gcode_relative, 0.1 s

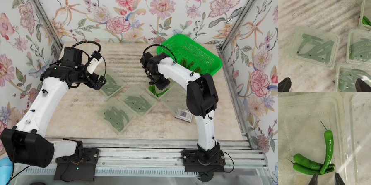R 364 -113 93, 16 -26 -95, -80 -60 3, 24. L 318 211 230, 51 -33 -80, -55 -84 -1, 90. Camera -148 13 885, 51 0 -86, 1 -100 1

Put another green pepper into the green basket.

T1 G91 G1 X4.0 Y-3.5 Z-5.2 A-1.0 B1.5 C0.6 S23.4
T2 G91 G1 X0.0 Y0.0 Z0.0 A0.0 B0.0 C0.0 S89.9
